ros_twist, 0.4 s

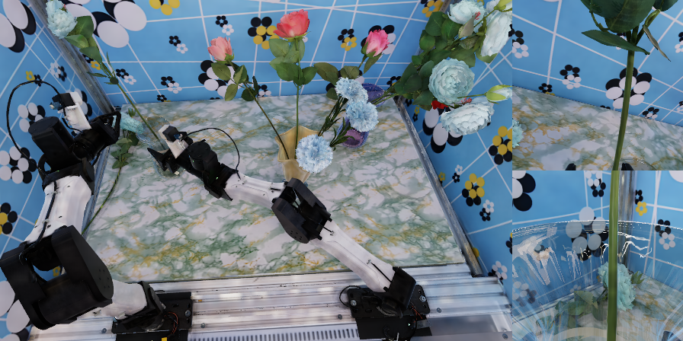R 454 300 153, 59 80 5, 80 -59 0, 72. L 450 387 276, 95 -25 -21, -13 -88 46, 27. Camera -88 29 827, 53 -1 -85, -5 -100 -2

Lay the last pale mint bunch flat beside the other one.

right_twist: {linear: {x: 0.000, y: 0.000, z: 0.000}, angular: {x: 0.00, y: 0.00, z: 0.00}}
right_gripper: {position: 0.059}
left_twist: {linear: {x: -0.001, y: 0.000, z: 0.003}, angular: {x: 0.00, y: -0.01, z: 0.00}}
left_gripper: {position: 0.028}
